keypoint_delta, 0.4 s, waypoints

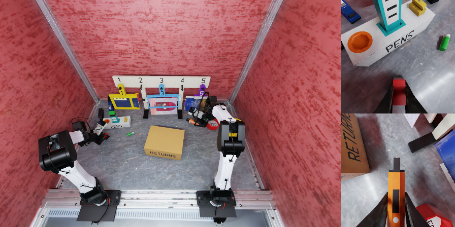R 181 795 564, -44 87 21, 44 1 90, 28. L -446 854 496, 32 77 55, 87 0 -50, 20. Camera 881, 0 77 63, 100 0 0

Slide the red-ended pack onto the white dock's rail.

R500500500512500525488500475 L499470499484498511518498491
